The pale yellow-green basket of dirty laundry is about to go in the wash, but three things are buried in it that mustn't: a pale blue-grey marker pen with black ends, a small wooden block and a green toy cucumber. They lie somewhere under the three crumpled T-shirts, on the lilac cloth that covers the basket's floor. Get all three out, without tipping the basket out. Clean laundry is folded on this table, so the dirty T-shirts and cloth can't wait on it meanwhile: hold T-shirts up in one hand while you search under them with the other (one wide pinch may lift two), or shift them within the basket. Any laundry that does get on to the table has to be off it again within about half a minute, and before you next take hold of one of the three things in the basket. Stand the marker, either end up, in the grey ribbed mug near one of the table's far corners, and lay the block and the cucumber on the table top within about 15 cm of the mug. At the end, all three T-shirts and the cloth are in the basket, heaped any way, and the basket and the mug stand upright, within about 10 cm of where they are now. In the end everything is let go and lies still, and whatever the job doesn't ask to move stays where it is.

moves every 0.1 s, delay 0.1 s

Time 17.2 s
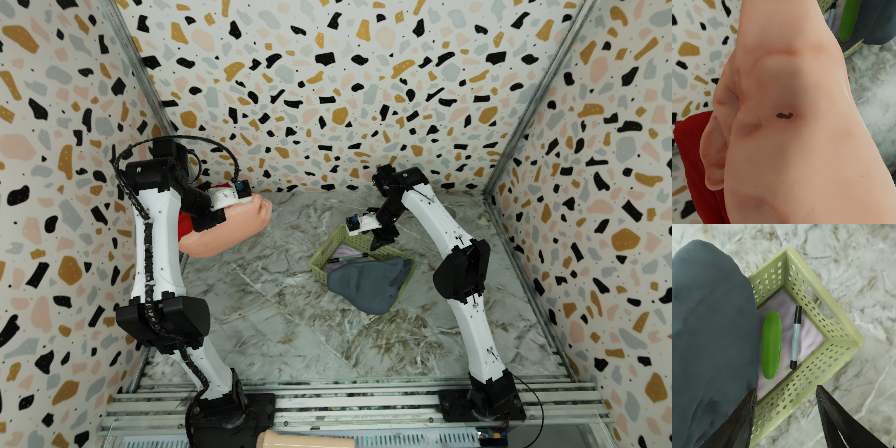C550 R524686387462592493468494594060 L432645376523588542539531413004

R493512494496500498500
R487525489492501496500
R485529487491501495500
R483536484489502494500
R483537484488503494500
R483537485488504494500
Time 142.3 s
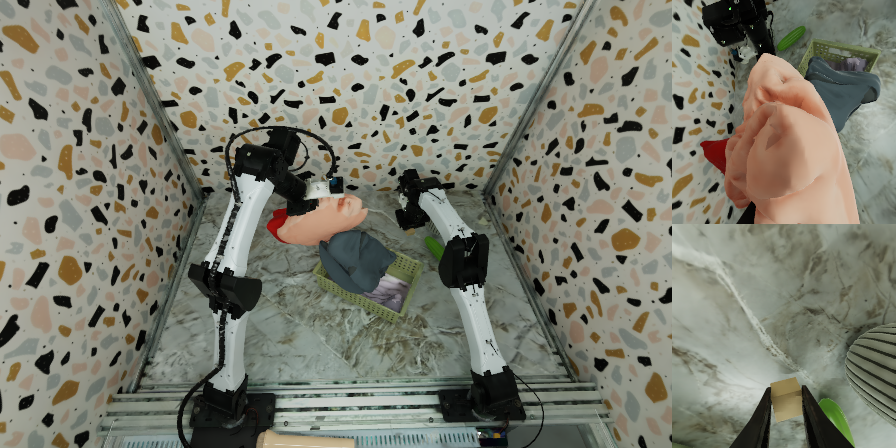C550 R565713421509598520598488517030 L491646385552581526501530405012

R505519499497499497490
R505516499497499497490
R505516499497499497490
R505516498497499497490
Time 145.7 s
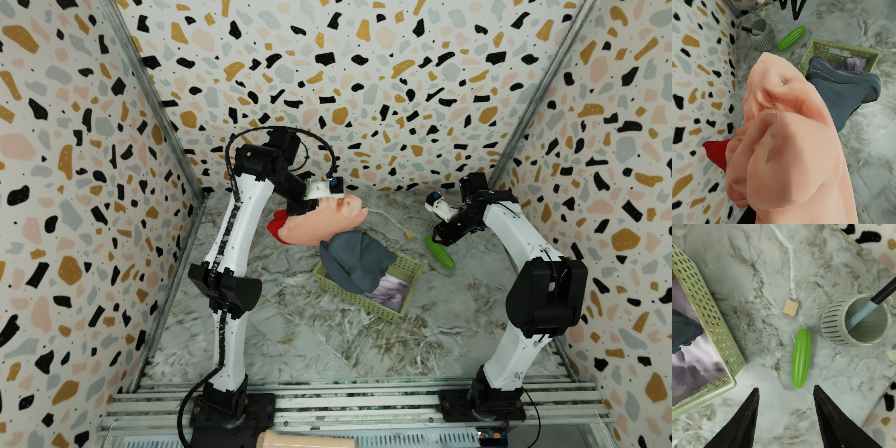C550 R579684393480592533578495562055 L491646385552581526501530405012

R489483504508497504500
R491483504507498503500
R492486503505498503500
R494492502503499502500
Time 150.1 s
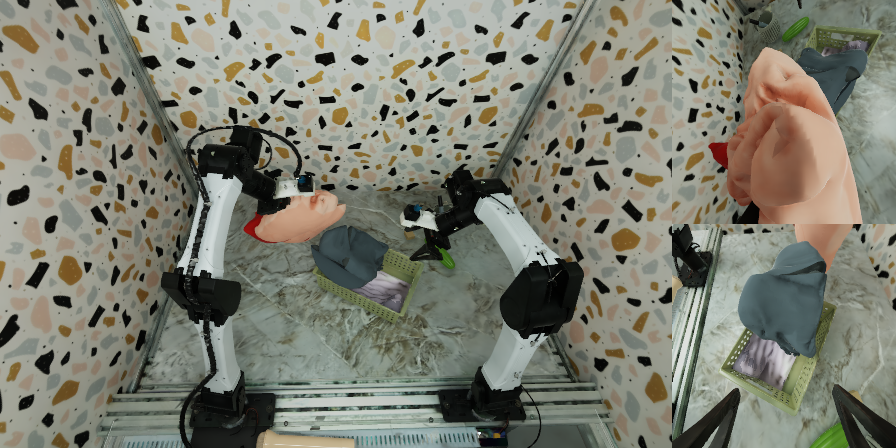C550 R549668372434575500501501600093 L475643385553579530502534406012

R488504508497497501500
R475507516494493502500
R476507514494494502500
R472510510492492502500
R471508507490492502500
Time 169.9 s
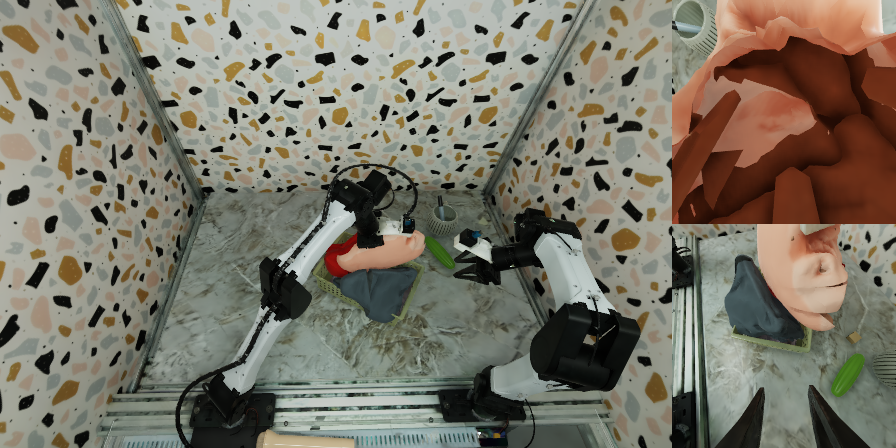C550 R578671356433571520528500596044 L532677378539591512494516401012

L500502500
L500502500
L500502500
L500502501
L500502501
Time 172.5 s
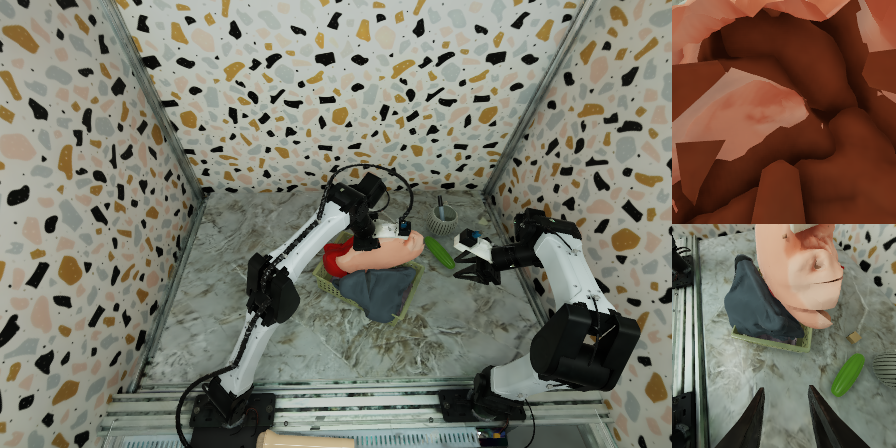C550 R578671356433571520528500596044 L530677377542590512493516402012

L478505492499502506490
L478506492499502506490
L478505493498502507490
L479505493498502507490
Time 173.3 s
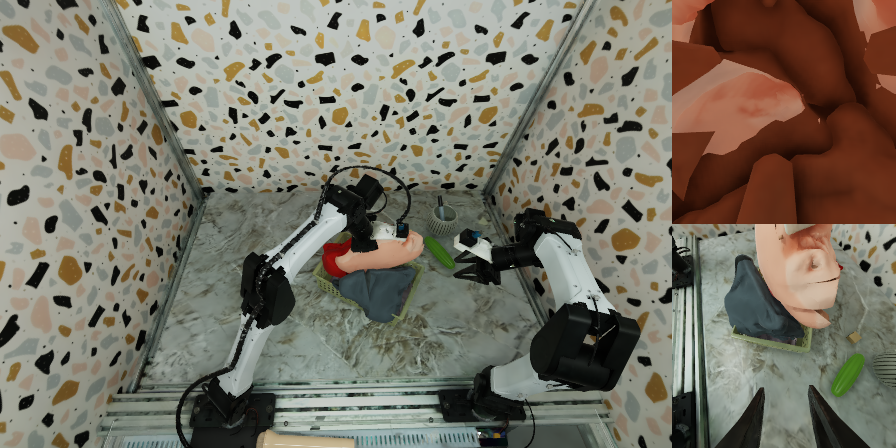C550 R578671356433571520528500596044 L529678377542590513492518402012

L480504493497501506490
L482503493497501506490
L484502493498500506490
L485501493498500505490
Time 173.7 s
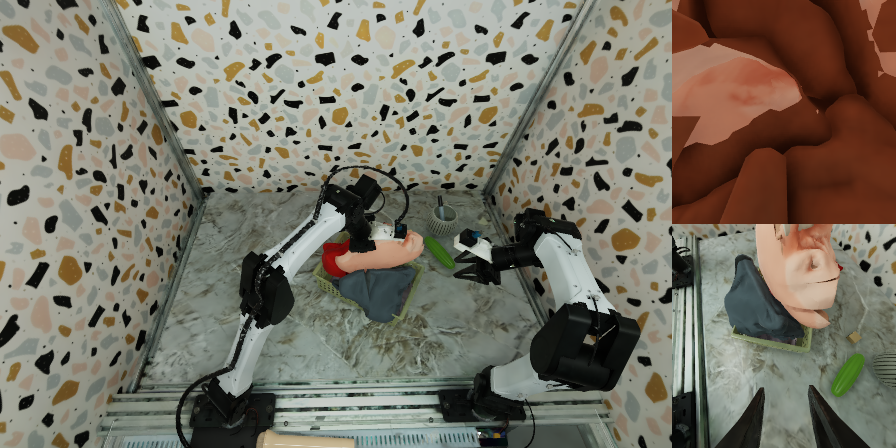C550 R578671356433571520528500596044 L527679376541590511490516402012

L489499495499499504490
L492497497
L495496498
L497495498
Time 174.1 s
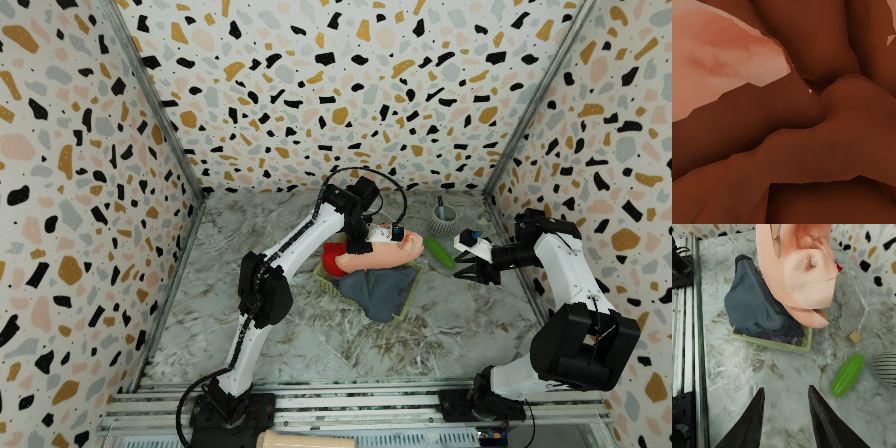C550 R578671356433571520528500596044 L525680375538592510489515402012

L499494499
L501494499
L502493500
L502493500
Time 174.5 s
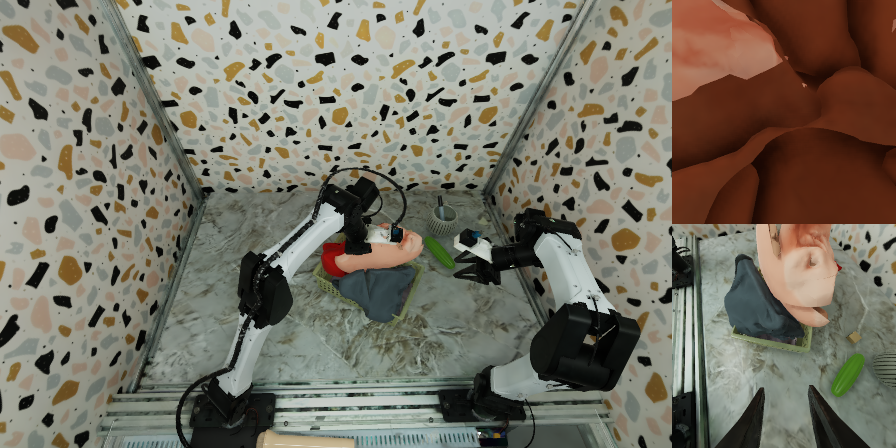C550 R578671356433571520528500596044 L524680375536593510490515402012

L503494500
L503495501
L503496501
L503497500
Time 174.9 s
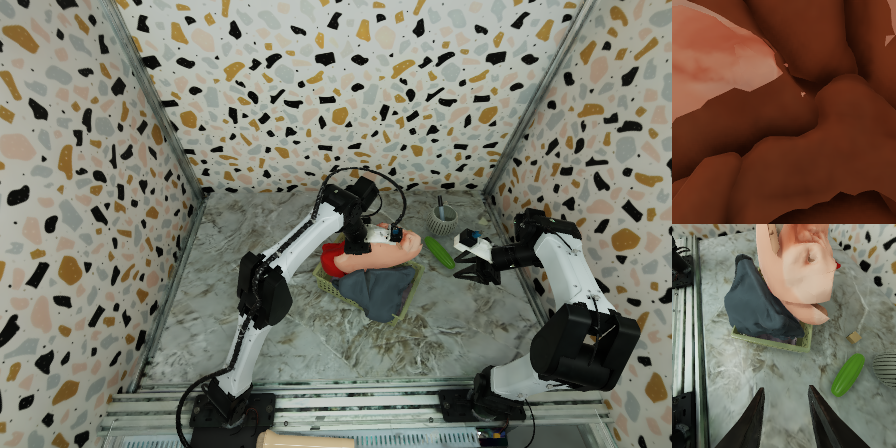C550 R578671356433571520528500596044 L523680375536593510490515402012

L503497500
L503497500
L503497500
L503498500
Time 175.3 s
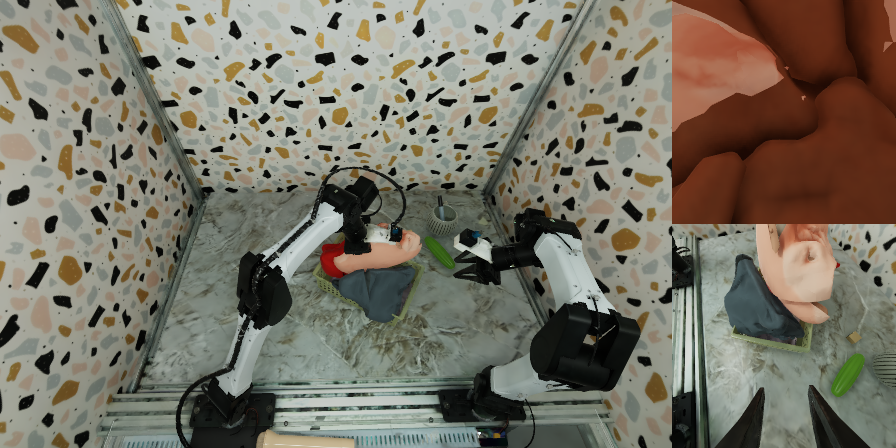C550 R578671356433571520528500596044 L523680375536593511490515402012

L503498500
L503498500
L503498500
L503498500
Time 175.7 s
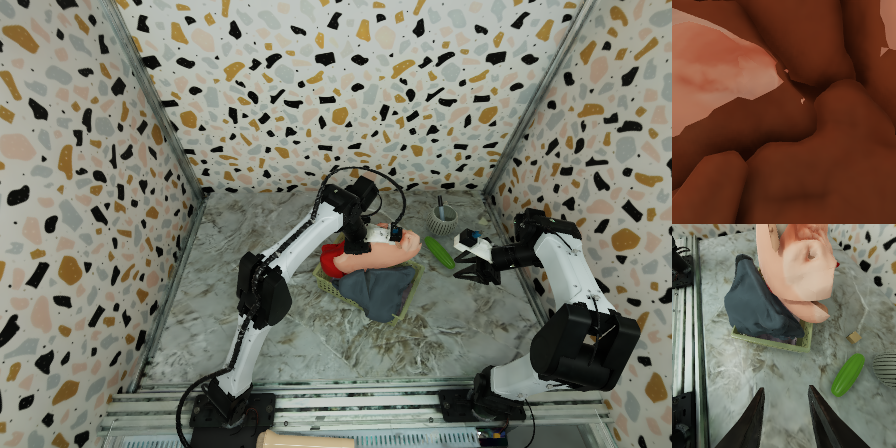C550 R578671356433571520528500596044 L523680375536593511491515402012

L503499500
L503499501
L503499500
L502499500
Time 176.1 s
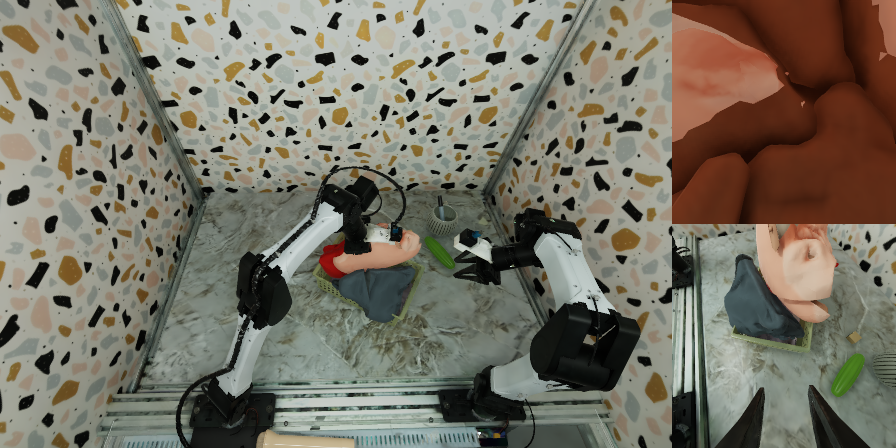C550 R578671356433571520528500596044 L523679375536593511491515402012

L502499500
L502499500
hold
hold
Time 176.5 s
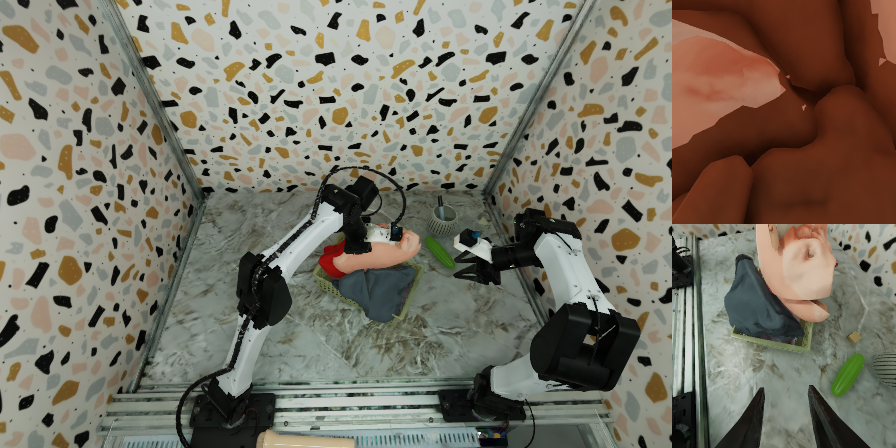C550 R578671356433571520528500596044 L523679375537592511491515402012

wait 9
L498504499
L495509499
L494513498
L494515498
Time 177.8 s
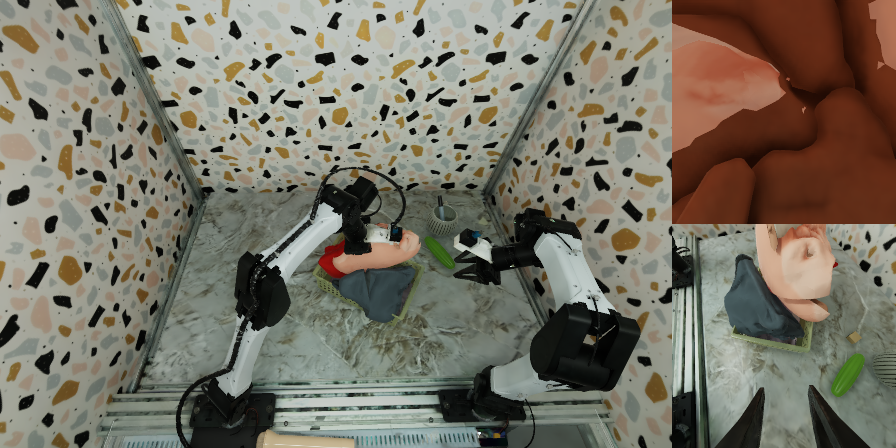C550 R578671356433571520528500596044 L523680375538592512491516402012

L495515498
L496514499
L497512499498501502490
L497512498498501502524
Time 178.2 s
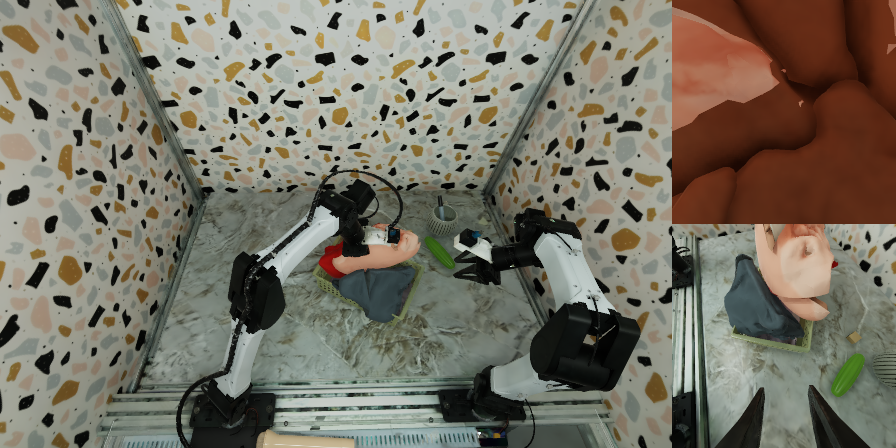C550 R578671356433571520528500596044 L523681375539591513491517402012

L497511498498501502524
L496511498498501502518
L498509499
L498508499
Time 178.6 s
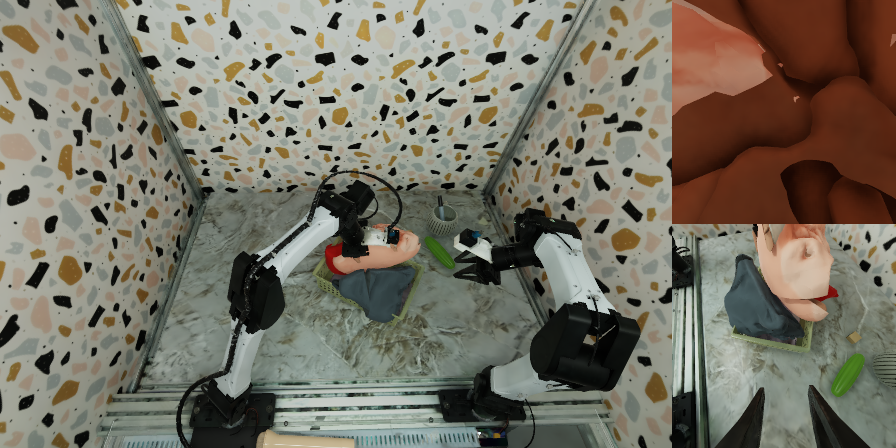C550 R578671356433571520528500596044 L522682375539591512491517402035

L498508499
L498510499
L498513498
L498515498498500502500
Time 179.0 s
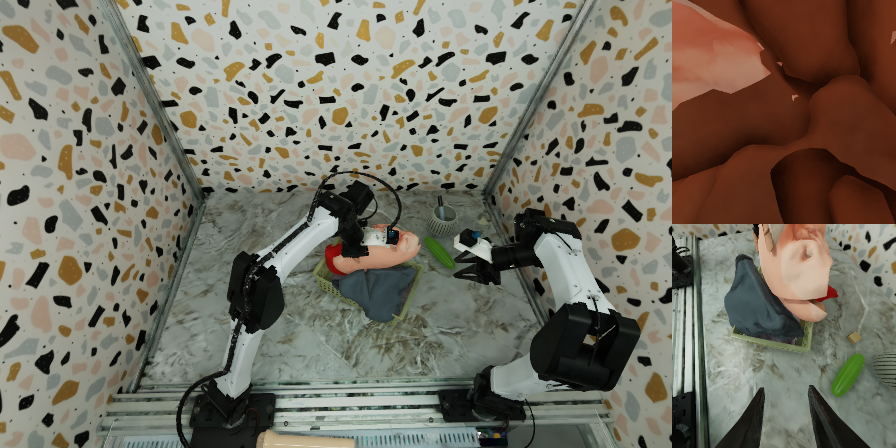C550 R578671356433571520528500596044 L522682375539591512491517402035

L499517498498500503500
L499517498497500503500
L498516498497500503500
L498515498497500504500
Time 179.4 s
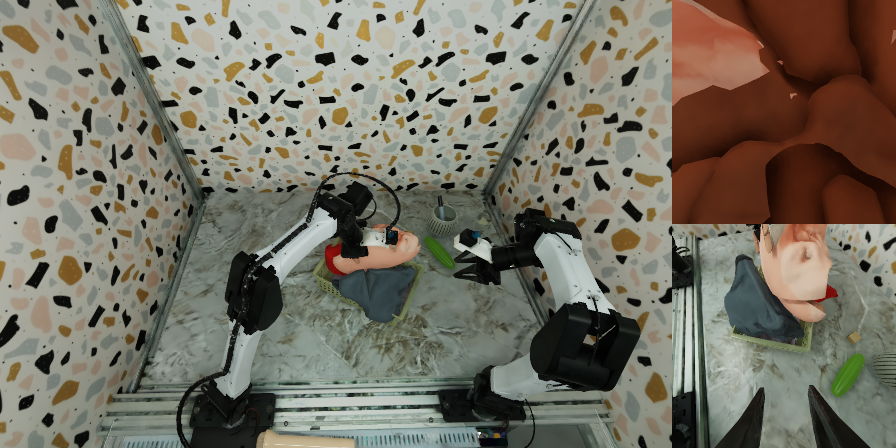C550 R578671356433571520528500596044 L522683375540591513491518402035

L498515498497500504500
L498515498497500504500
L497515499497500504500
L497515498497499504500
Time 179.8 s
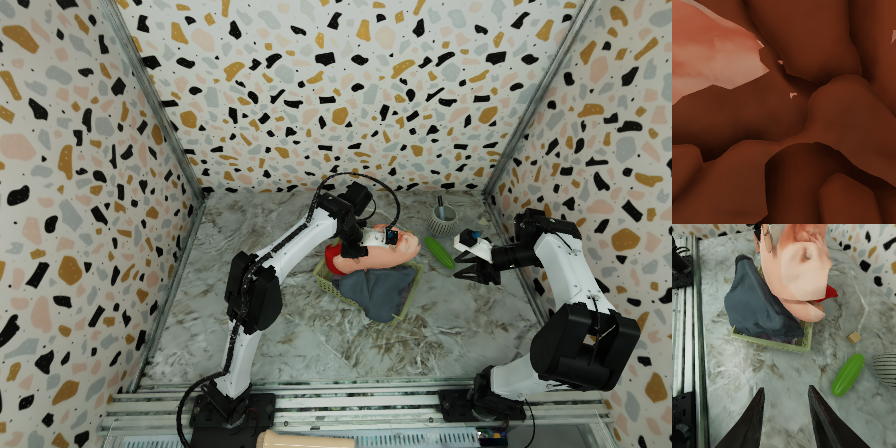C550 R578671356433571520528500596044 L522683375540591513491518402035

L497514499497499504500
L497514499497499504500
L497514499497499504500
L497514499497499504500
L497514499497499504500
L497513499497499504500
L497513499498499504500
L497513499497499504500
L497513499497499504500
L497513499498499504500
L497513499498499504500
L497509495500499503500
L496505491503498502500
L496501487505497502500
L497497484506497502500
L497491484505497501521
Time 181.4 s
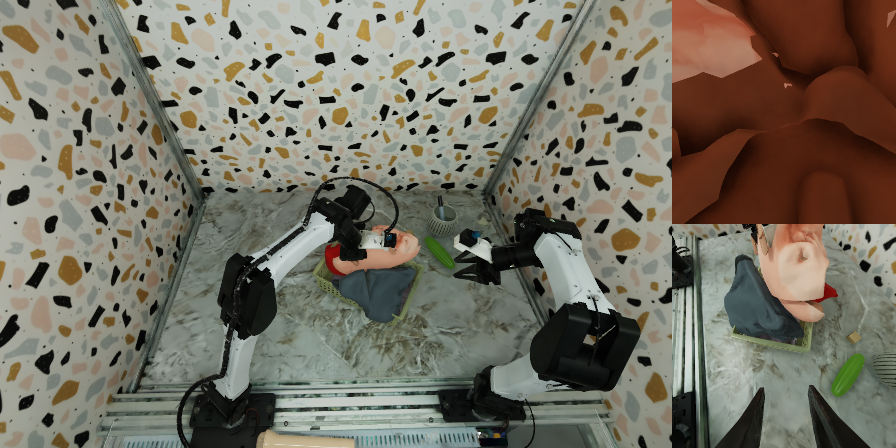C550 R578671356433571520528500596044 L521683373540590518492523403035

L497485485505497500521
L493471486504497498511
L490454490505497495500
L487439490506497492500
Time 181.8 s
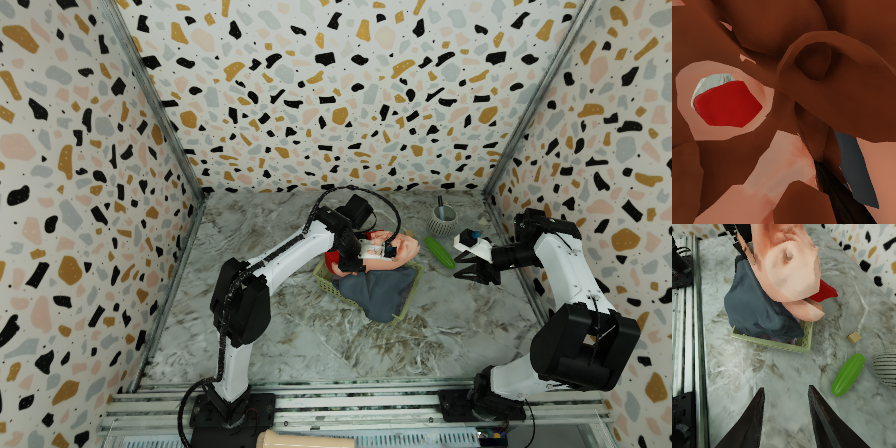C550 R578671356433571520528500596044 L519684367536592517491521403055

L485431489507497491500
L483427488506496489500
L481425489506495487500
L475431487505493486500
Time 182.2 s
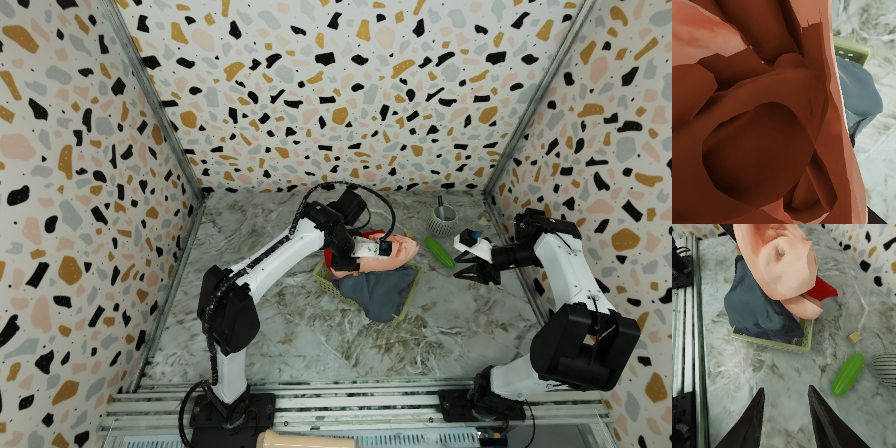C550 R578671356433571520528500596044 L513674363536591518493522403055

L470436484503491485500
L471444483502490484500
L469453482500489485500
L471459483499490485500
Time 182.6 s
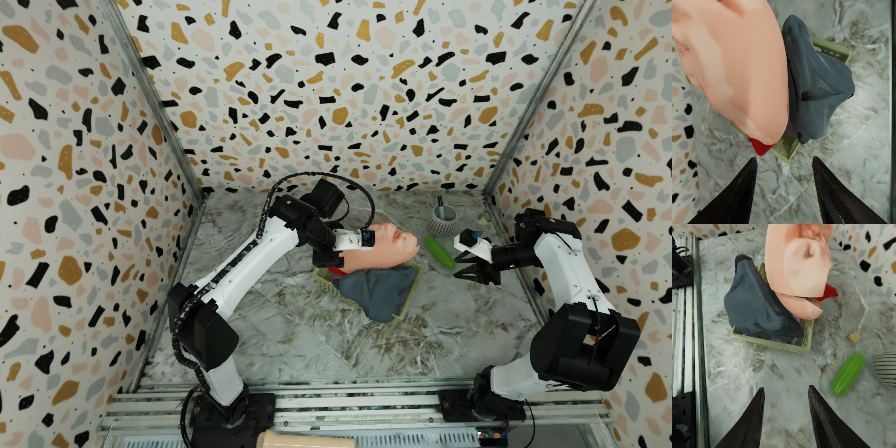C550 R578671356433571520528500596044 L502663359540589521504521402055

L473462485499490485500
L478462486501492486500
L489466489502495487500
L493467490503496488500
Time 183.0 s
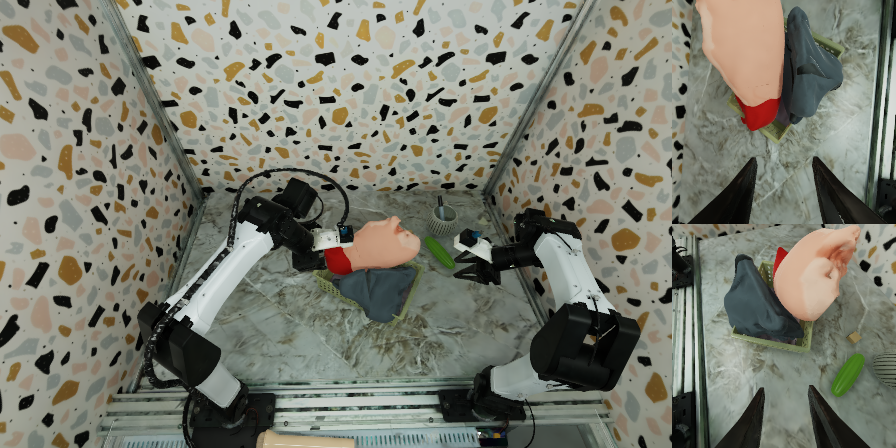C550 R578671356433571520528500596044 L492659356543588521514516402055

L494470492503496489500
L492470492504496489500
L493469492505496489500
L495469492505497489500
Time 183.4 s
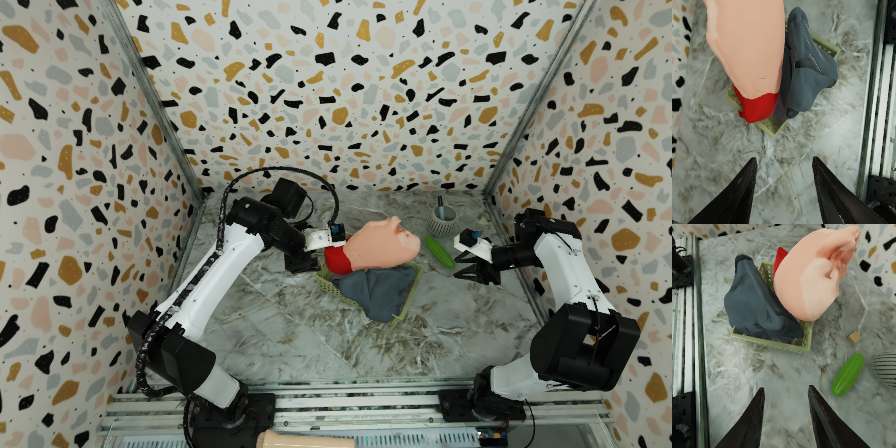C550 R578671356433571520528500596044 L488658354544587520518513403055

L497469494505497489500
L497471495505497490500
L497471494505497490500
L498472494505497491500
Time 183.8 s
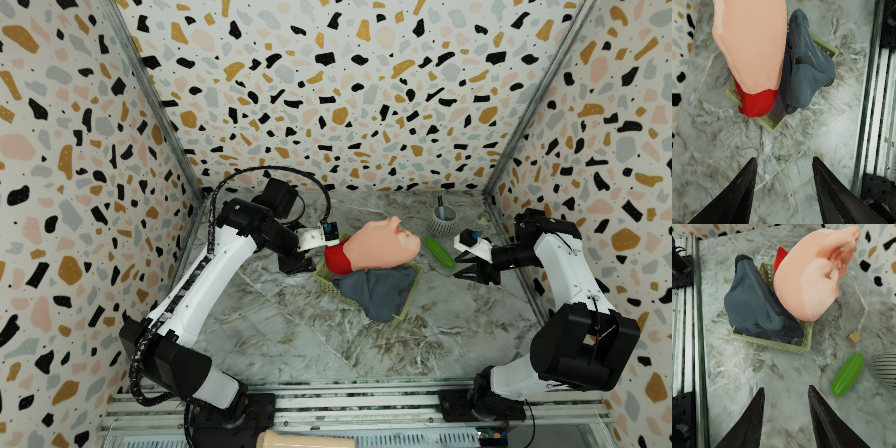C550 R578671356433571520528500596044 L486657353545587520521511403055

L500472495506498491500
L503473496506499491500
L504474497506499491500
L504474498507499491500
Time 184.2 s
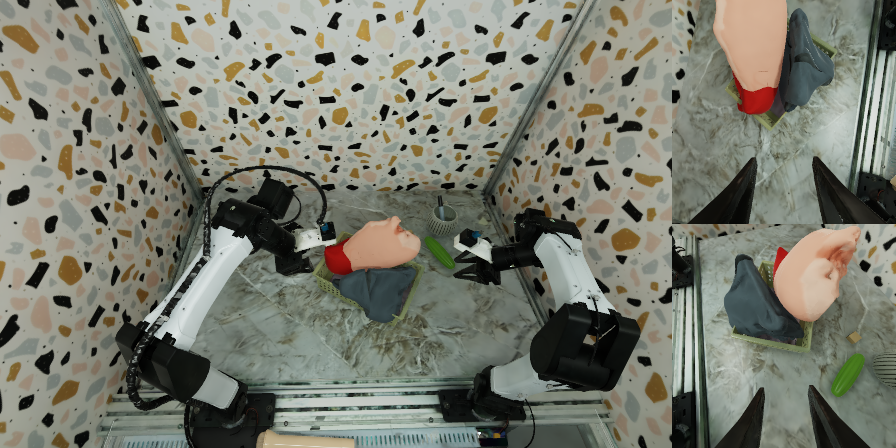C550 R578671356433571520528500596044 L485657352546587520522510403055

L504474498507499492500
L504476499507499493500
L504483502505500494500
L504489505504500496500
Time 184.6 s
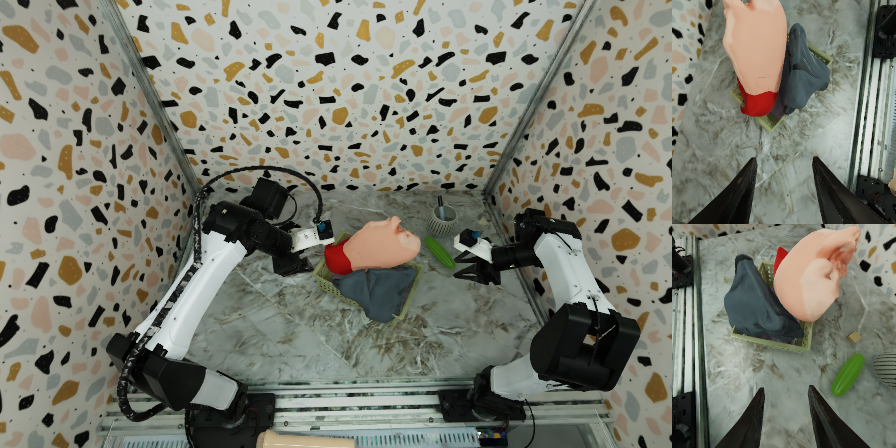C550 R578671356433571520528500596044 L485652350550583523523513404055

L503493506503500498500
L502495505
L501498503
hold
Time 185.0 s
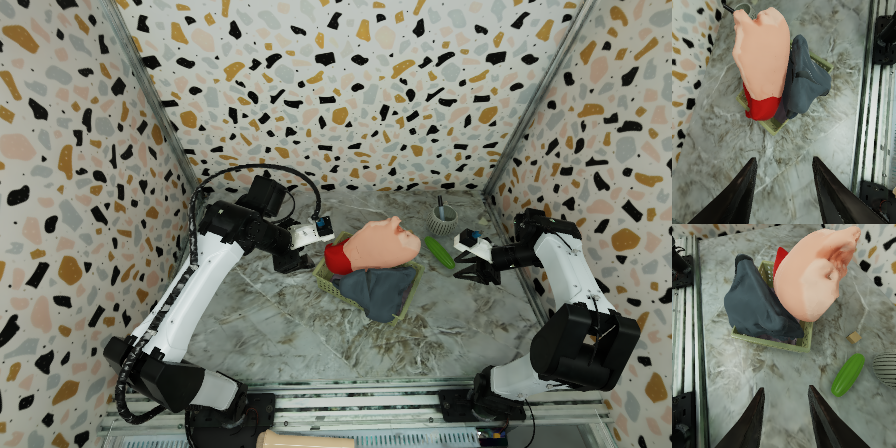C550 R578671356433571520528500596044 L486650351552581526524515404055

L500502501
L500502500
L500502500
L500502500
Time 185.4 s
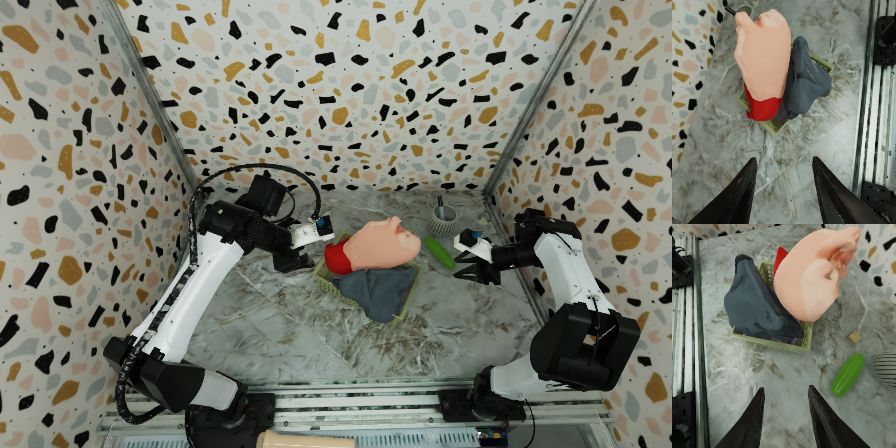C550 R578671356433571520528500596044 L486650352552581526524515404055

L500502500
L500502500
L499502500
hold
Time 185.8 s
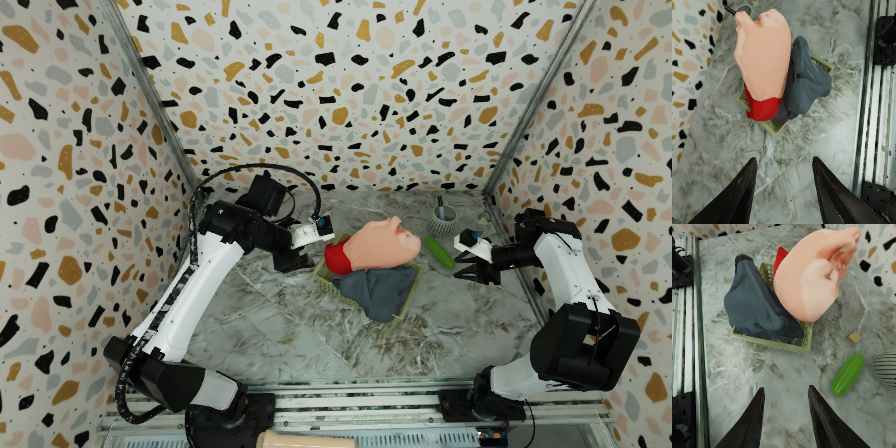C550 R578671356433571520528500596044 L486650352552581526524515404055

hold
hold
hold
hold
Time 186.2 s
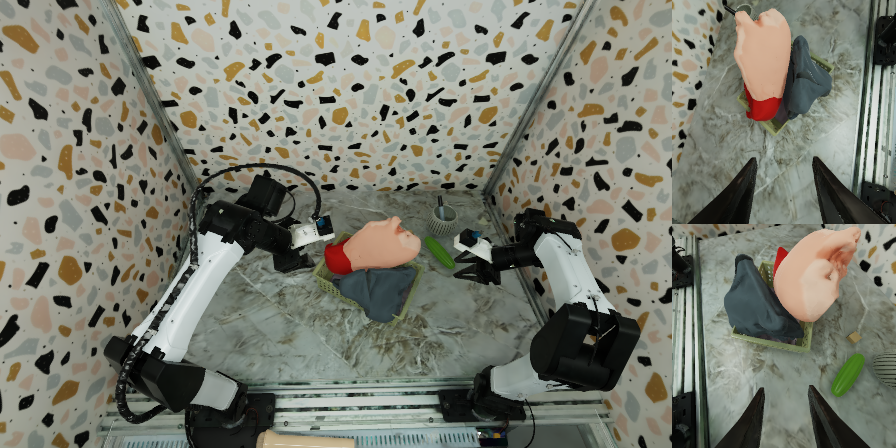C550 R578671356433571520528500596044 L486650352552581526524515404055

done
